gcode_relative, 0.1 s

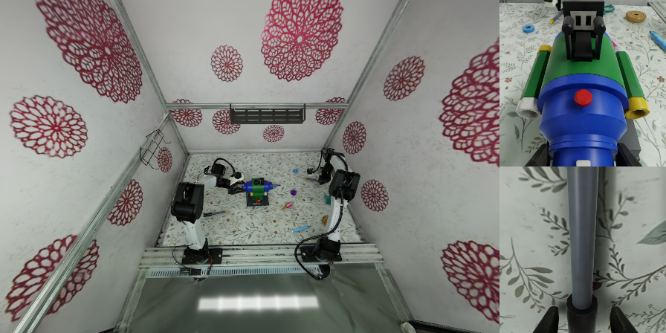R 449 -456 19, -1 -4 -100, 95 -32 0, 40. L 350 96 110, 3 -91 -42, -100 -3 0, 51. Camera -137 65 878, 65 -1 -76, -2 -100 0

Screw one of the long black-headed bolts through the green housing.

T1 G91 G1 X0.9 Y0.1 Z1.1 A-0.1 B-0.4 C0.0 S38.9
T2 G91 G1 X0.0 Y0.0 Z0.0 A0.0 B0.0 C0.0 S9.9
